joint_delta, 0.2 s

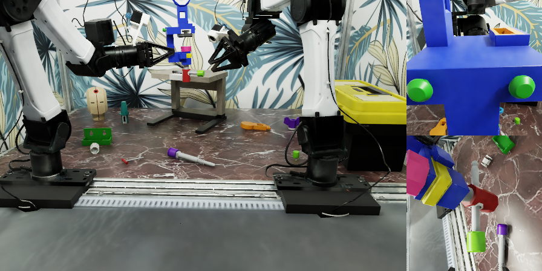R joints 18 104 95 -81 -58 -36, 279 -67 245, -26 82 -51, 68 -22 -70, 32. L joints -20 76 31 54 57 -7, 270 58 280, 22 -97 8, -98 -22 1, 26. Camera -658 -73 354, 95 4 -32, 4 -100 0

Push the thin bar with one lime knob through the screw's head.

R490504504479493488500 L500500500500500500474
